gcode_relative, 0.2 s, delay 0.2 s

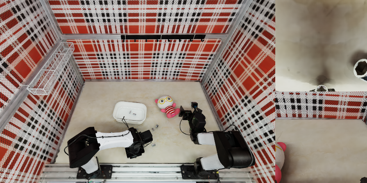R 379 -305 116, 97 -6 -22, -5 -100 4, 87. L 86 69 25, -13 -1 -99, 30 -95 -3, 11. Camera -114 51 886, 64 0 -77, 0 -100 0

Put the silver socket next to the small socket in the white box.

T2 G91 G1 X45.5 Y10.2 Z23.3 A0.8 B-3.2 C0.8 S0.0
